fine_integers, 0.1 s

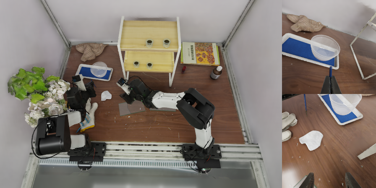R 310 119 77, 44 68 -59, 84 -54 0, 48. L 352 308 111, 94 -17 -31, -6 -94 33, 2. Camera -146 -8 949, 46 3 -89, 2 -100 -2
31014,11946,7733,-21658,-11879,-11011,4838,35185,30771,11059,23109,2002,16290,232

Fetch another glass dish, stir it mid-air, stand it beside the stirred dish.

31950,10801,14158,-21095,-9660,-13621,5811,35184,30771,11058,23109,2004,16289,0
